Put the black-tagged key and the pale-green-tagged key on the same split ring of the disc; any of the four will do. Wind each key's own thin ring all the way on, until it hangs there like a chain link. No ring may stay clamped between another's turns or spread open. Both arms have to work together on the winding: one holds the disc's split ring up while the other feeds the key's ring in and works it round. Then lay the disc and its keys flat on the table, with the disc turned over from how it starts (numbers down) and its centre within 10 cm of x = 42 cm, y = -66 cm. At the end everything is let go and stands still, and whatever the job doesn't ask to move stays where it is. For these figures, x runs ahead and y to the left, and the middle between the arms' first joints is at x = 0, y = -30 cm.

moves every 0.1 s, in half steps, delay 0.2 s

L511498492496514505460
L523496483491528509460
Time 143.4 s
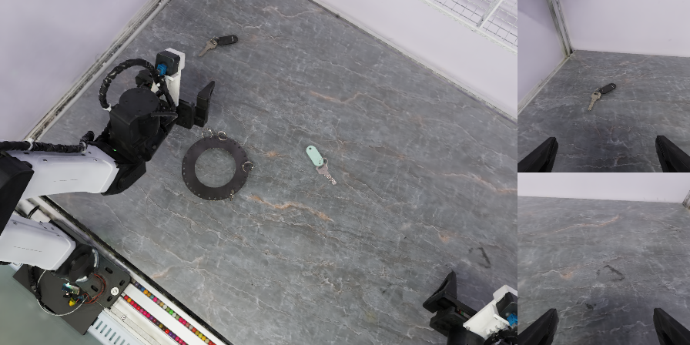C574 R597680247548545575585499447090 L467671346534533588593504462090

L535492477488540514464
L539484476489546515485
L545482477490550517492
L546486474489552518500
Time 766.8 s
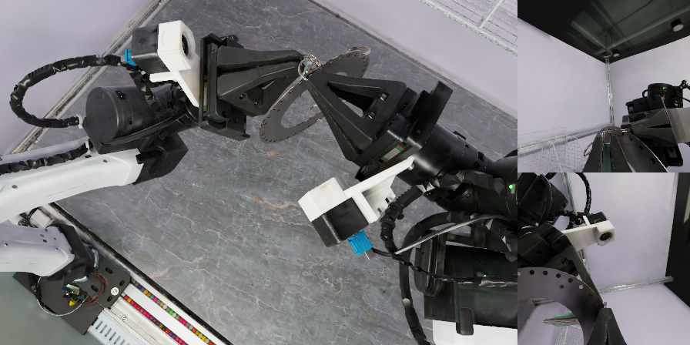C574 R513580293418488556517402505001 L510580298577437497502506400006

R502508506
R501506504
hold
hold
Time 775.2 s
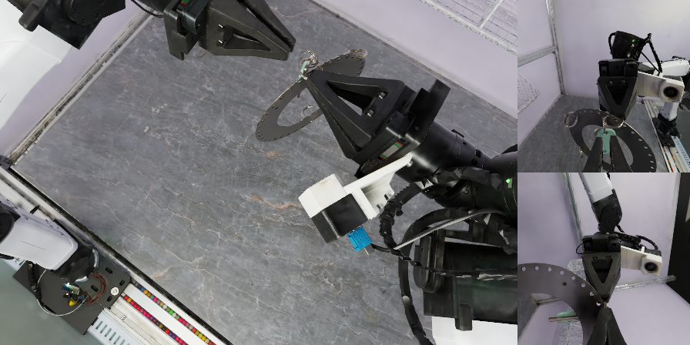C574 R513581293418489556517402506001 L508580300587509451451493413006

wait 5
L503498500497500502500
L506496501495502504500
L508492501492502506500
L511490502490502507500
L514496505486504508500
L516504508483504510500
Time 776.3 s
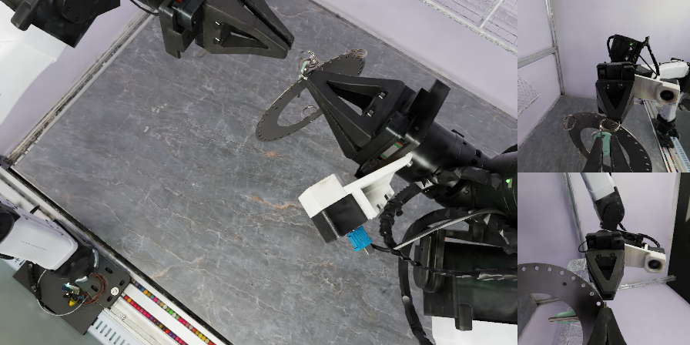C574 R513581293418489556517402506002 L507578300587509451451493413006

L515508507485504511500
L512506506489502508500
L508508501492502506500
L508510501494502505500
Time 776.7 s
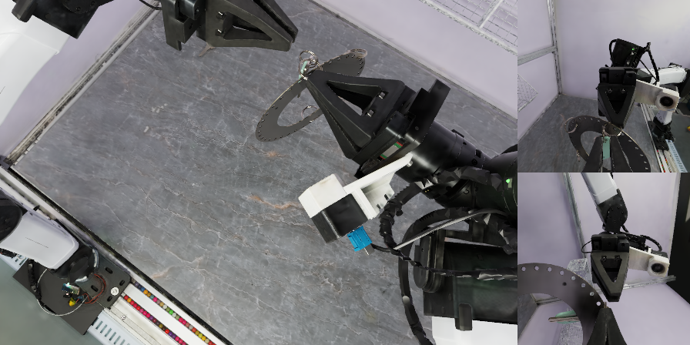C574 R513581293418489556517402506002 L508576300586509450451487414006

L508510501494502505500
L508510501495502504500
L508510501495502504500
L508508501
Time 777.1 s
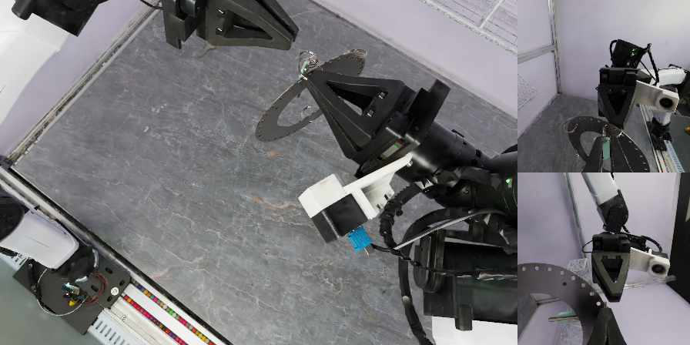C574 R513581293418489556517402506002 L508576300586509450451486414006

L505506504
L502502503
hold
L499494498
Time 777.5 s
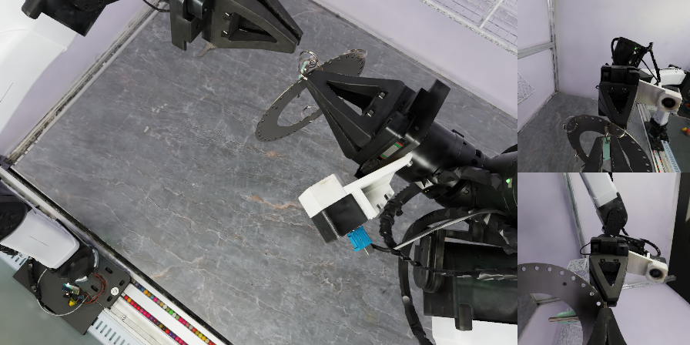C574 R513581293418489556517402506002 L509578301586509449451483414006

L498494497
L499496498
L499496498
L499496498
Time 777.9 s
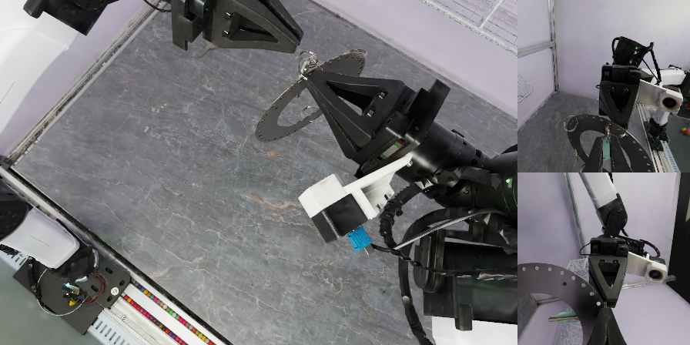C574 R513581293418489556517402506002 L509578301586509449451482415006

L499496498
L499496498
L499496498
L498494497502500499506
L496492495502500499506
L498494497
L498496497
L499498496
L504500495
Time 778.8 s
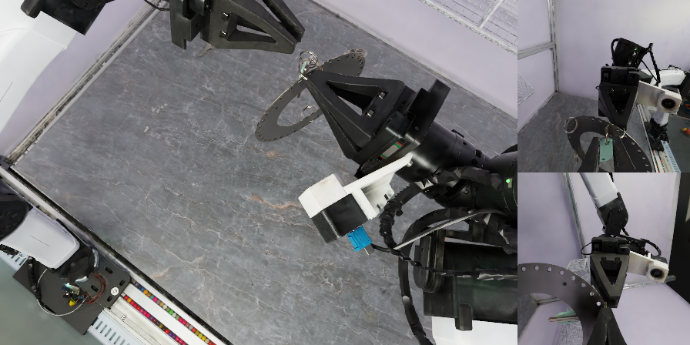C574 R513581293418489556517402506002 L509577301586509449451483414011

L505500494
L505500494
L503502498
hold
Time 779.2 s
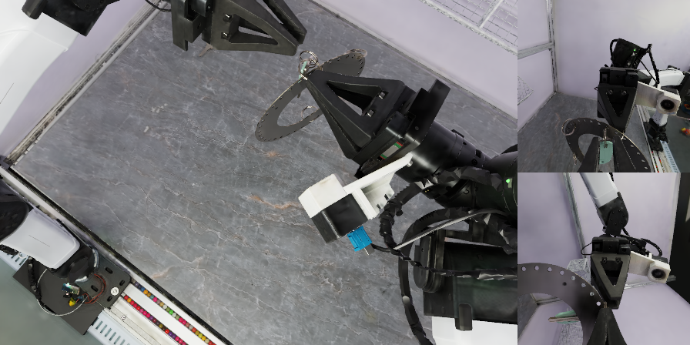C574 R513581293418489556517402506002 L510577300585509448450483415011

hold
L500504500
L500504500
hold
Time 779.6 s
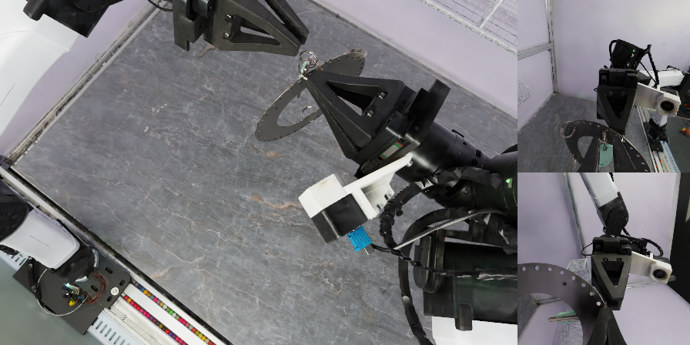C574 R513581293418489556517402506002 L510576300585509448450483415011

hold
hold
hold
hold
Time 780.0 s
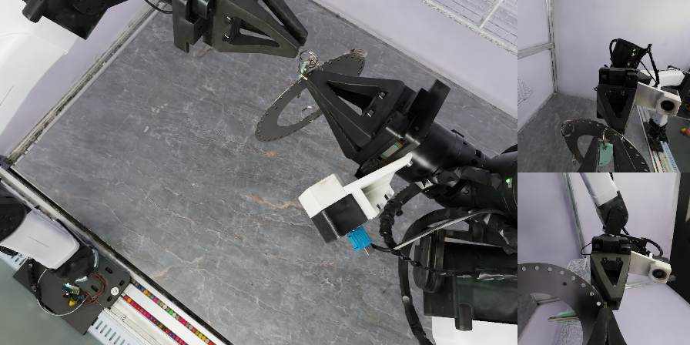C574 R513581293418489556517402506002 L510577299585509449451483415011

hold
L503502500
L504504499
L507504500
L507502500
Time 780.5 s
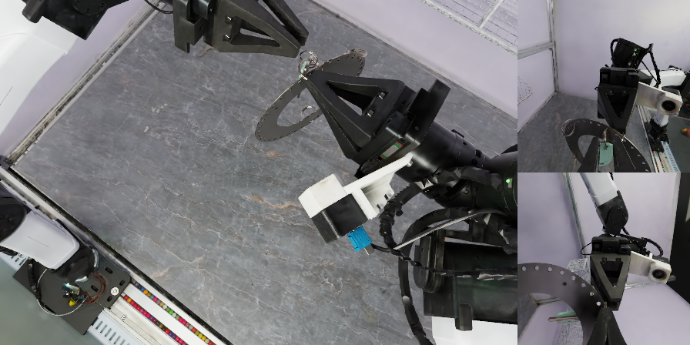C574 R513581293418489556517402506002 L510577300586509449451483414011

L506500498
L504500499
hold
hold
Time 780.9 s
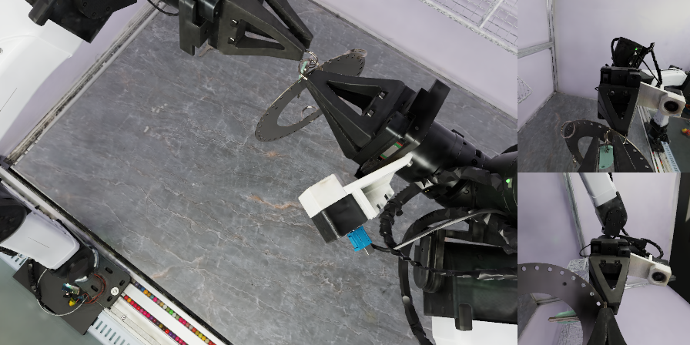C574 R513581293418489556517402506002 L511578299585509449451483415011

hold
hold
L500500500502500499488
L500500500502500499488
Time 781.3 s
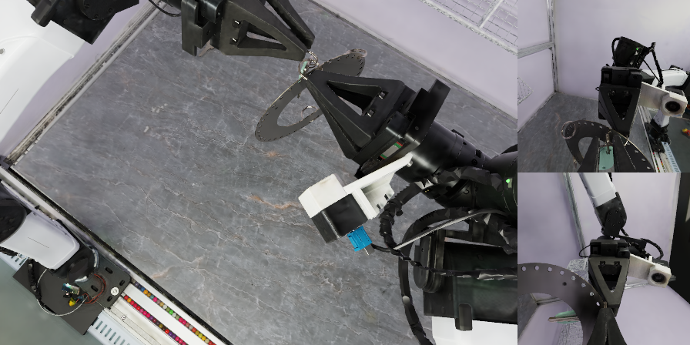C574 R513581293418489556517402506001 L511578299586509449451483415011

hold
hold
hold
hold
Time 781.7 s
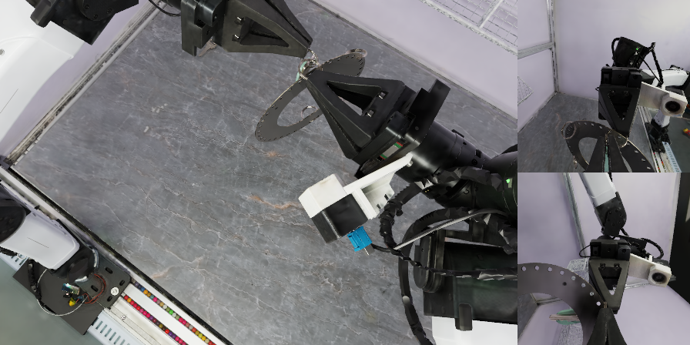C574 R513581293418489556517402506001 L511578299586509449451483414002

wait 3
L497494500500496497498
L494490499501492494498
L493484498501488492498
L492476499505488489498
L492472499503480483498
L490472497499472476498
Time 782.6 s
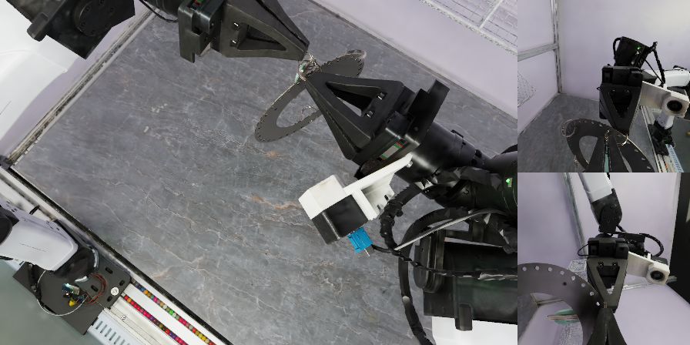C574 R513581293417489555517402506001 L511578299588508453454485412002

L489470495498466470498
R502498503 L490460497500464466499
R506498505 L493456498502464462498
R506498505 L493456498503464460498
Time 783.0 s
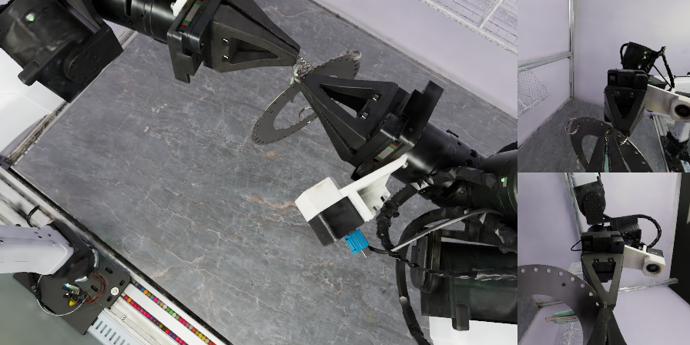C574 R512581293417490554517402507001 L509579298593502464464487408002

R506498505 L493456498505472469499
R506498505 L494458499506484478499
R506498505 L494462502505492486499
R505502504 L496474501503496490499
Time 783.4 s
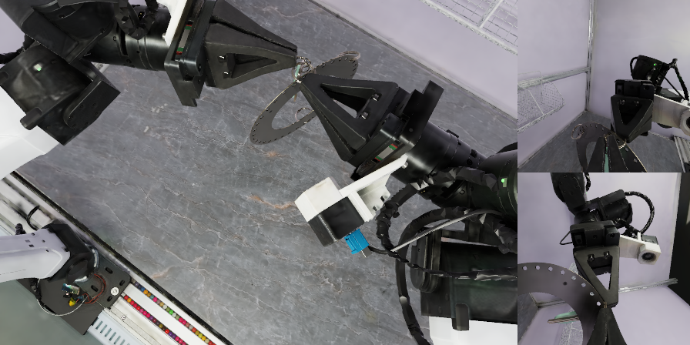C574 R512581293417489554517402506001 L509577298598489481480490402002

R504504502 L496476498503498490499
R502504503 L496476498504500492499
R502504503 L495478496504500492499
R502506503 L495480496505500494499
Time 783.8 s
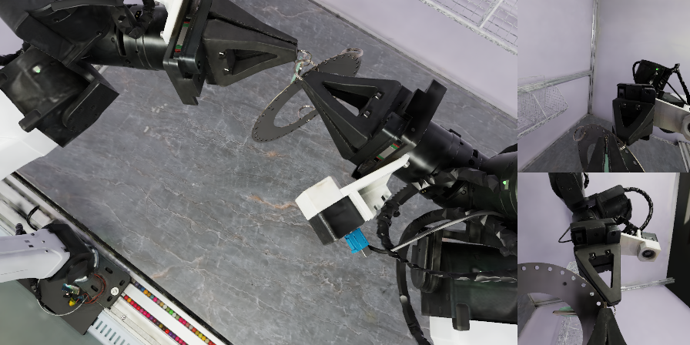C574 R512580293417488555517402505001 L509576298598487483482490402002

R502506503 L495480496505500494499
R502508503 L496482498505500494499
R501510502 L496484498505500494499
R500510503 L496486498505500496499
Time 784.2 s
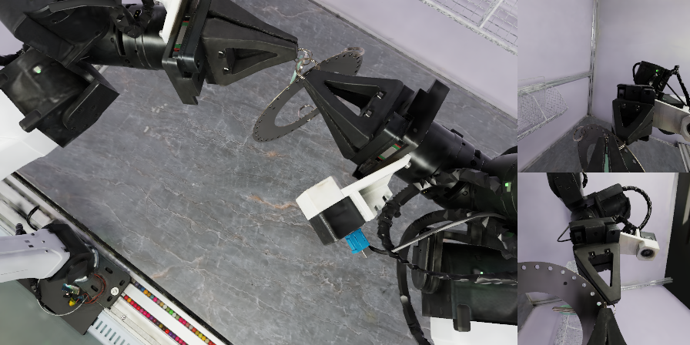C574 R513579293418488555517402504001 L509575298598486483482490402002

R497512502 L499492498
R494512502 L499492498
R497512502 L499492498
R497512502 L499492498
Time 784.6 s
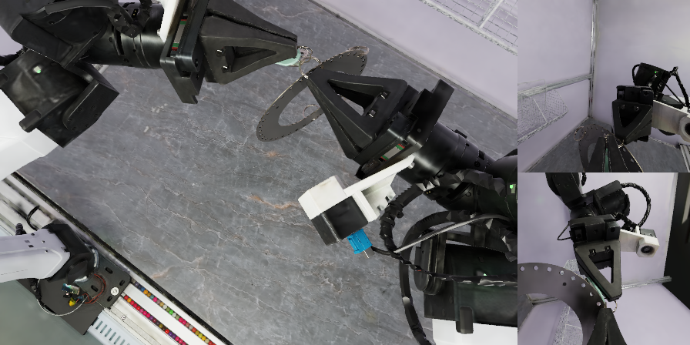C574 R513579293418488556517402503001 L508575298597485483482492402002

R496510501 L499494498
R496510501 L499494498
R497510502 L499494498
R497510502 L499494498
R497510502 L499496498
R497510502
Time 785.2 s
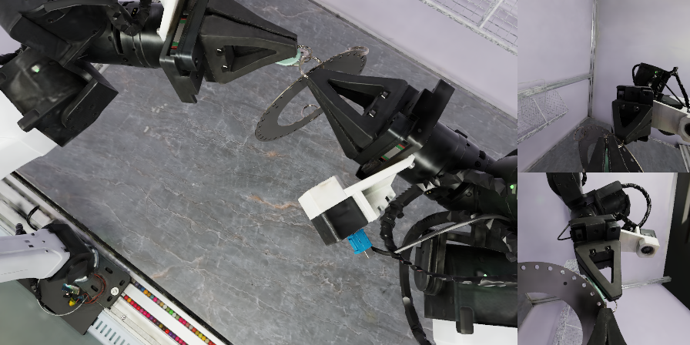C574 R513579293418488556517402503001 L508574298597485483482491402002

R497510502 L499496498
R497510502
R497510502 L499496498
R497510502
R497510502
R500510503
R500510503
R500510503 L497498500499496486499
R500510503 L497500500496494474499
R500510503 L497502500494490462499
R498506501 L496500498493488456499
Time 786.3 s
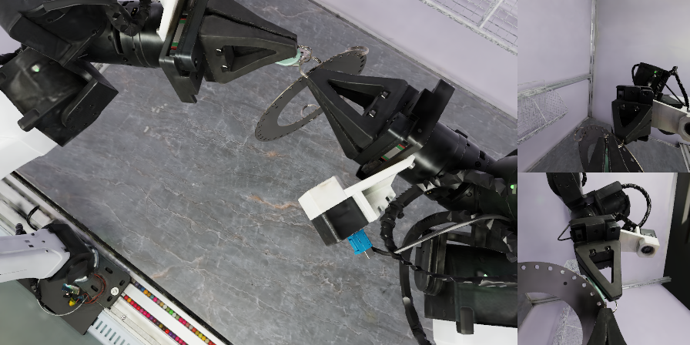C574 R513579293418488556517402503002 L508574298597484483481493402002

L493496498490486453499
L492492496490488453499
L492494496491488450499
L493496498491488450499
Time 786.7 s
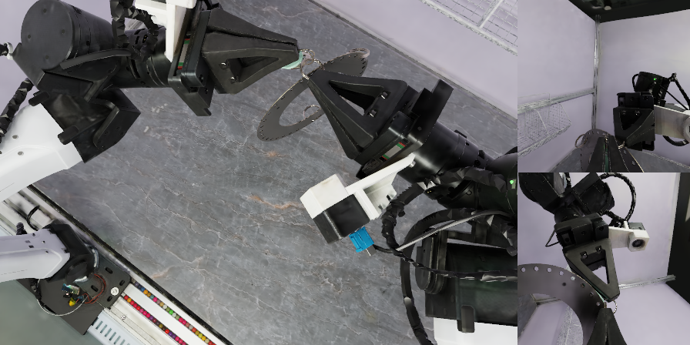C574 R514580293418489556517402506002 L509576298594469487485494401002

L492498499489488448499
L490500500488488449499
R498504501 L489502498489490451499
R496506501 L489504498489490451499
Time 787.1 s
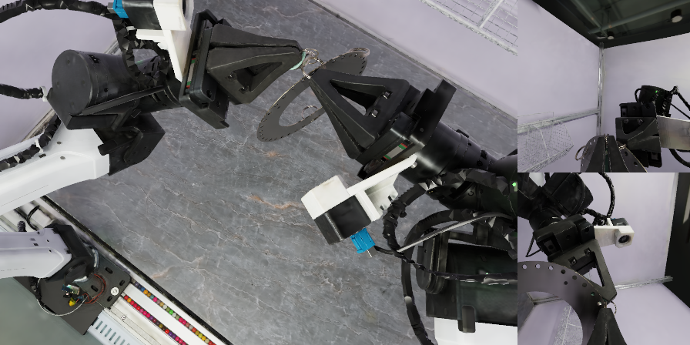C574 R514579293418488556517402504001 L509576298585448493490496401002

R494506499 L488504497490492463499
R494508499 L488504497491496477499
R492508499 L485504493494498485499
R490508497 L485504493495500489499
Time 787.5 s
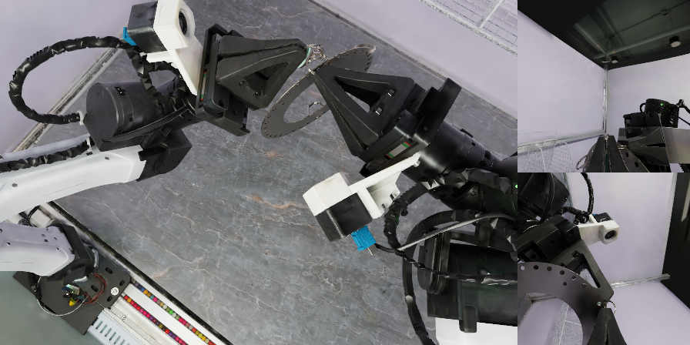C574 R515579294419487557517402502001 L510576298574433498494496400002

R492508499 L485504493495500489499
R493508498 L485504493495500489499
R493508498 L487502492496500491499
R496506498 L488500494500502493499
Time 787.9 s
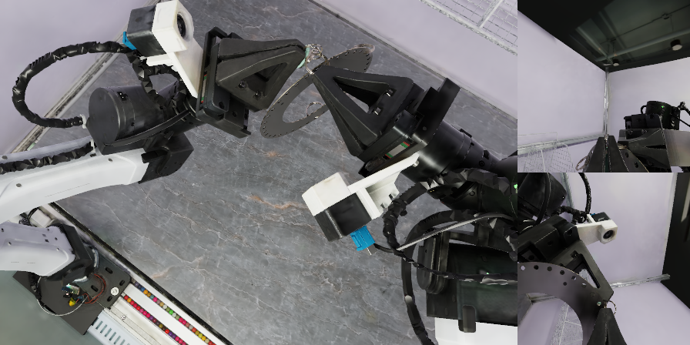C574 R515579294419487557517402503001 L510576298573431500495494400002

R496502498 L489496491502502493499
R495500496 L489492491505502494499
R496498498 L489492491505500494499
R496498498 L489492491505500494499
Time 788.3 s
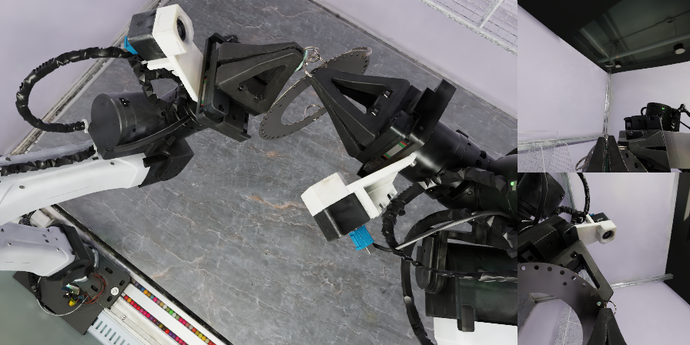C574 R514580294419488557517402504001 L509577298572431502495491401002

R498498497 L490492493505500494499
L490492493505500494499
L491492491505500494499
L491492491505500494499
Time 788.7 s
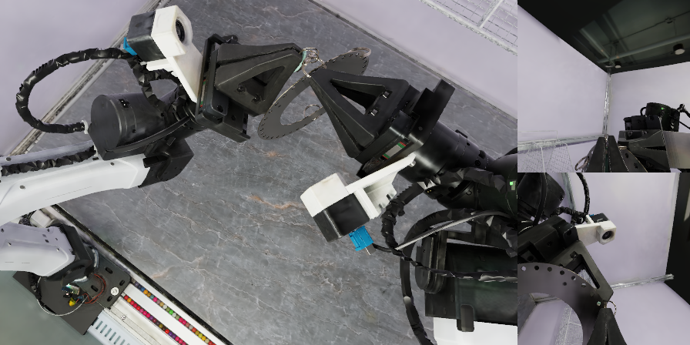C574 R514580294419488557517402505001 L509577298572430502494491401002

L490490493505500494514
L490490493505500494507
R500496500 L492492493505500496500
R515460497517510500499
R519430486529512499499 L506508508
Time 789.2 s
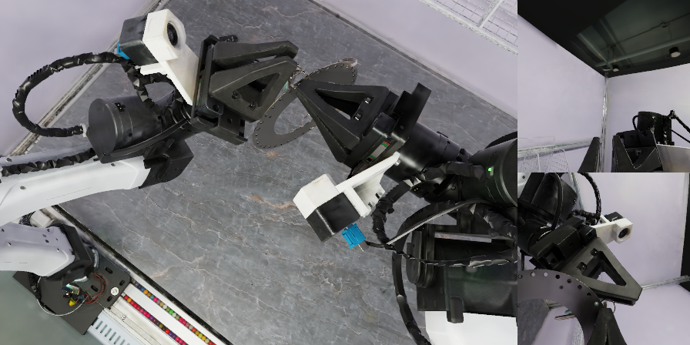C574 R512586294416493554517402514001 L508576297569428500494494400011

R518428484530512498499 L510510510498500507500
R518430484529510499499 L511512512496500508500
R513436483526508498499 L513512511496500508500
R506452488520504500499 L514512509496500508500
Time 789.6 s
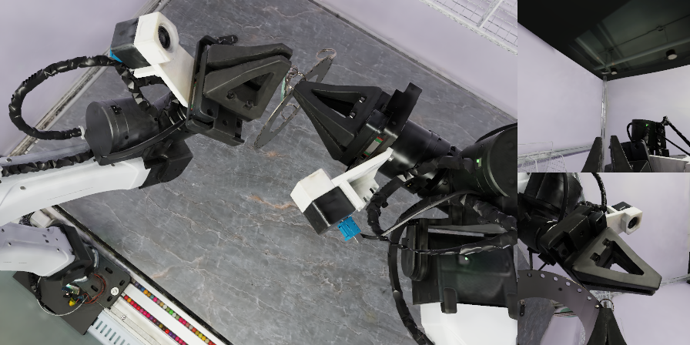C574 R512588295416494554517403516001 L506575296567426499493496400007

R501472494512502499499 L514512509496500508500
R500492500 L514512509496500508500
R501504504 L514512509494500509500
R501508504 L514514512494500509500
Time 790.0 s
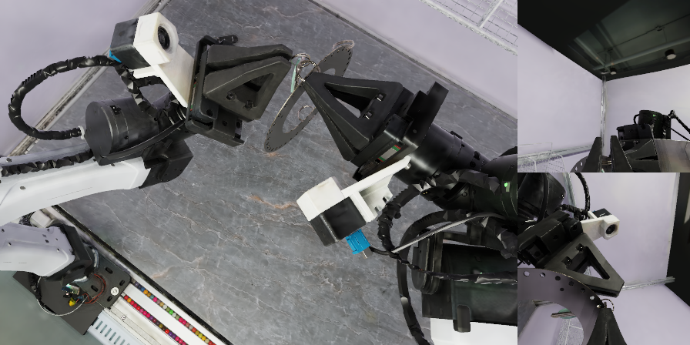C574 R513580293417488555517402505001 L506574295567426498493496400007

R501508504 L514514512494500509500
R501508504 L514514512494500509500
R501508504 L513512511494498509500
R501508504 L514512509495500506500
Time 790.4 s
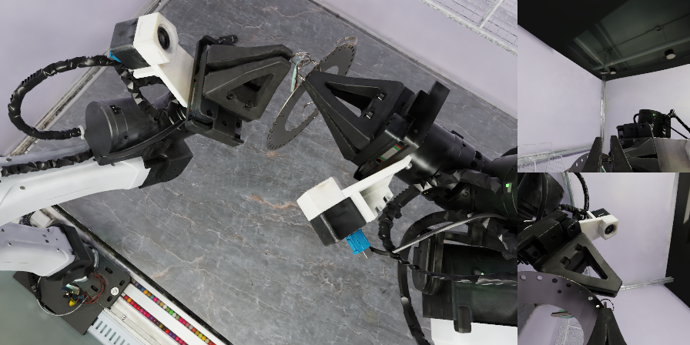C574 R513580293418488555517402504001 L506575295567426498493497400007

R501508504 L510510507496500505500
R500506503 L506506505
R498506504 L505506504
R497506502 L505504504
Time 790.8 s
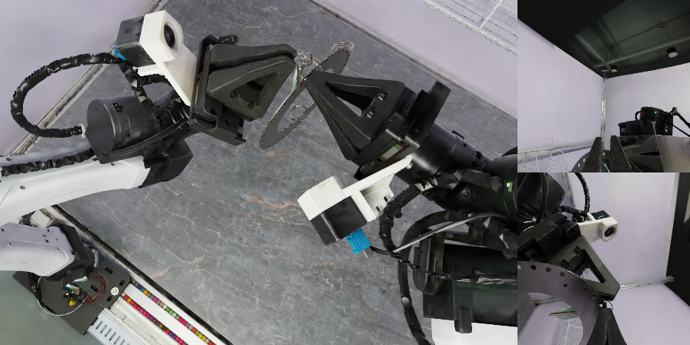C574 R513580293418489556517402505001 L508575296569428499493495400007

R497504502 L504502502
R497506502
R500506503
R500504503
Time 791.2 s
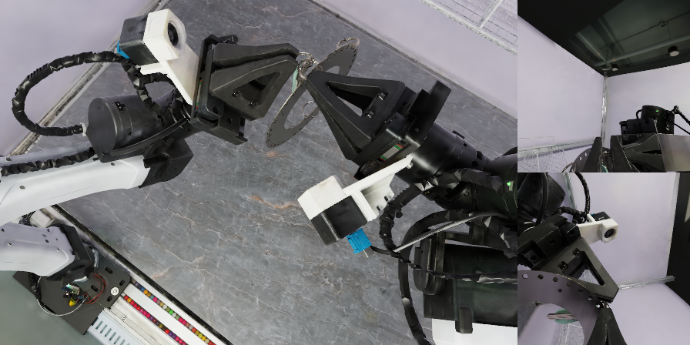C574 R513580293418489556517402505001 L508576296570428499493494400007

R500504503
R500504503
R500504503
hold
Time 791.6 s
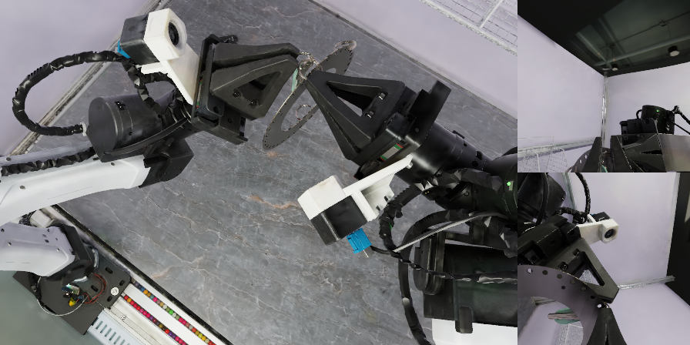C574 R513580293418489556517402505002 L508576297570428499493494400007

hold
hold
hold
hold
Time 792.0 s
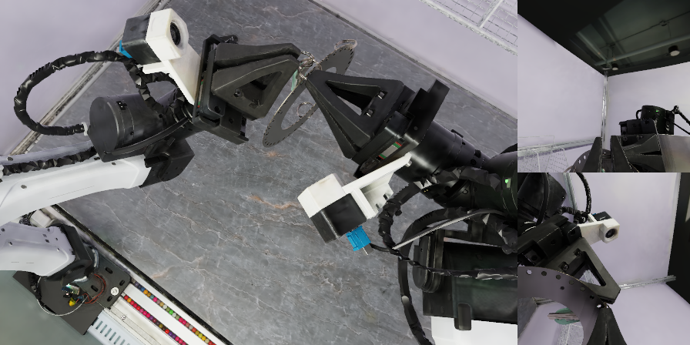C574 R513581293418489556517402506002 L508576297570429499493494400007

hold
hold
hold
hold
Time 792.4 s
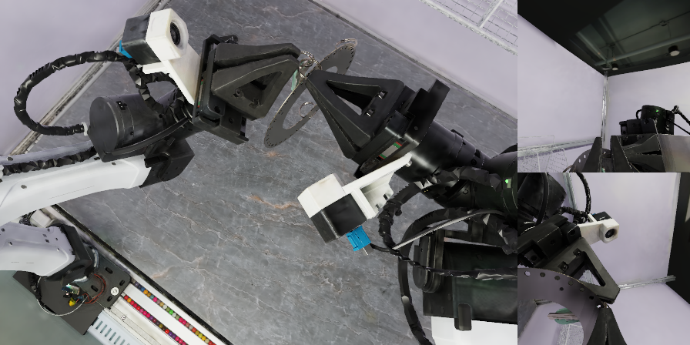C574 R513581293418489556517402506002 L508576297570429499493494400007

hold
hold
hold
hold
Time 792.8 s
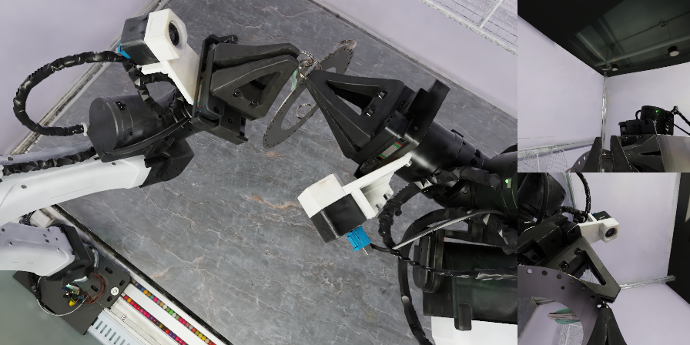C574 R513581293418489556517402506002 L508576297570428499493494400007

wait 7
L494504499
L490508500
L490508500
L486512501
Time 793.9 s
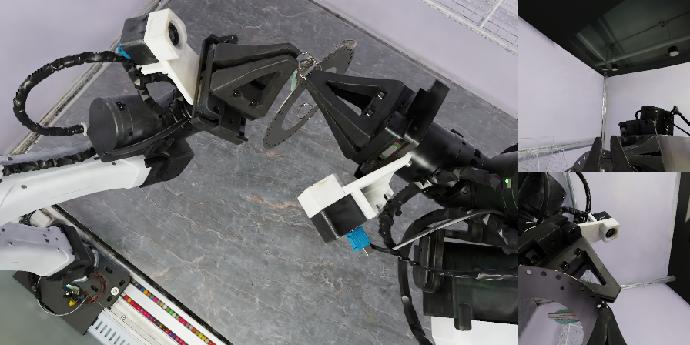C574 R513581293418489556517402506002 L508576296569428499493495400007

L484518502
L486518501
L486510498
L485504493
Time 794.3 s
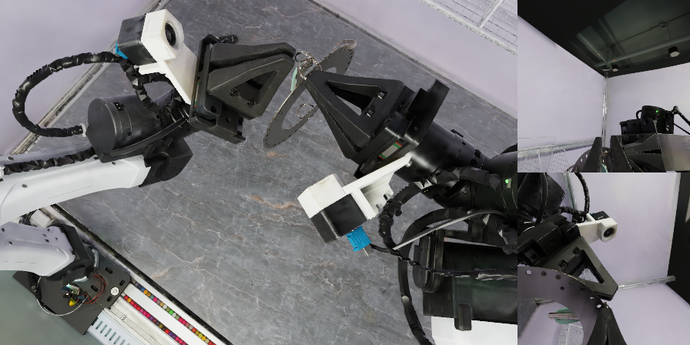C574 R513581293418489556517402506002 L507577297570428500494494400007

L487502492
L487504492
L490504493
L491504494
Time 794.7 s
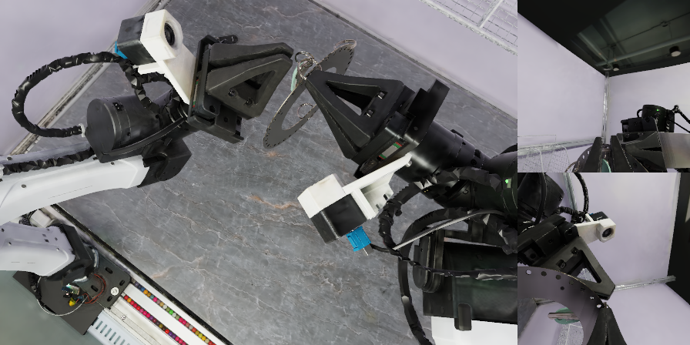C574 R513581293418489556517402506002 L507577297570428500494494400007

L495502496
L497504500
hold
hold
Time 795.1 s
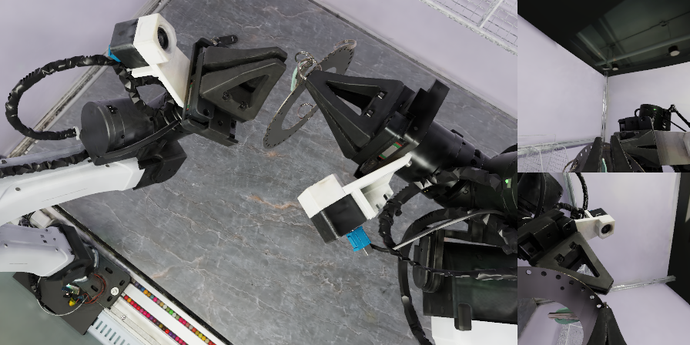C574 R513581293418489556517402506002 L506578297570429500493494400007

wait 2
L496504501500500500500
L493508500
L495506504503506515500
L501500504506512528500
L506498505508518541500
L517498503508524548500
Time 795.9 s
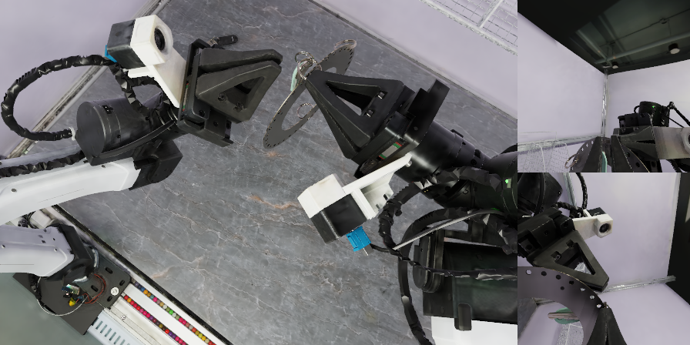C574 R513581293418489556517402506002 L504579297572431499493495400007

L523500501507526554500
L526510501505528558500
L524516502505528561500
L523518501505528561500
